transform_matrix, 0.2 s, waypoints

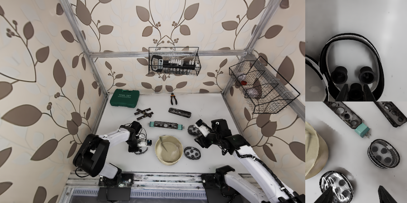R 211 -205 149, 48 36 -80, 60 -80 -1, 61. L 191 198 19, 0 -10 -99, -100 -5 1, 20. Camera -145 48 887, 66 4 -75, 1 -100 -4
right matrix: 0.644 0.599 0.477 0.211 0.476 -0.801 0.363 -0.205 0.599 -0.007 -0.800 0.149; gripper: 0.061
left matrix: 0.052 -0.999 -0.001 0.191 -0.993 -0.051 -0.104 0.198 0.104 0.007 -0.995 0.019; gripper: 0.020

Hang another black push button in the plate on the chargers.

right matrix: 0.645 0.599 0.475 0.211 0.476 -0.801 0.363 -0.205 0.598 -0.008 -0.801 0.149; gripper: 0.060
left matrix: 0.044 -0.997 0.064 0.198 -0.989 -0.052 -0.136 0.194 0.139 -0.057 -0.989 0.037; gripper: 0.017
